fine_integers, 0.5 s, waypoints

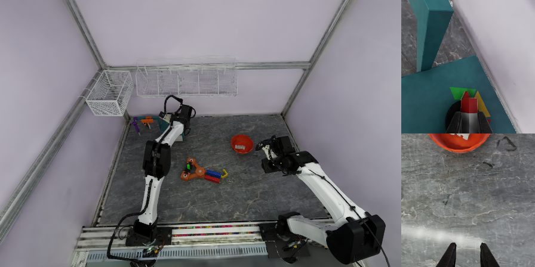R 262 -259 145, 40 7 -91, 18 -98 0, 23. L 595 230 122, 64 49 -59, 77 -44 47, 17. Camera -106 77 873, 63 -2 -78, -3 -100 0
26250,-25866,14546,-30247,-2744,-6389,2314,59467,23033,12169,-22479,-16597,-14146,1675

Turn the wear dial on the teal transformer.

26285,-25858,14628,-30230,-2749,-6438,2324,59065,22539,11803,-22455,-17314,-13882,1264
